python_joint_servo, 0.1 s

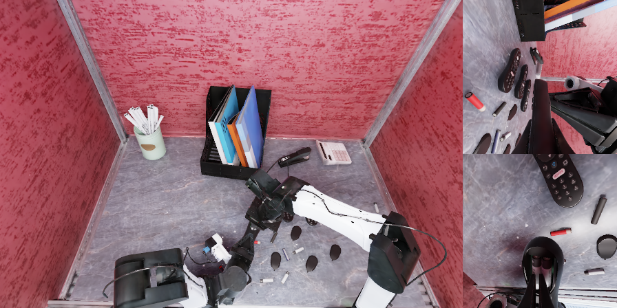R joints 46 102 83 -56 -10 76, 251 -8 128, 5 29 -96, -47 -84 -28, 3. L joints -76 97 18 65 -49 -99, 208 11 118, 89 -43 -15, 12 -9 99, 20. Camera -111 81 910, 65 -1 -76, -1 -100 1
right.servo_j([0.798, 1.782, 1.444, -0.976, -0.179, 1.323])
right.gripper.move(0.003)
left.servo_j([-1.321, 1.697, 0.319, 1.138, -0.861, -1.729])
left.gripper.move(0.020)

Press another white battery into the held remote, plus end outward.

right.servo_j([0.795, 1.818, 1.459, -1.041, -0.185, 1.310])
left.servo_j([-1.324, 1.781, 0.315, 1.256, -0.826, -1.730])
left.gripper.move(0.000)
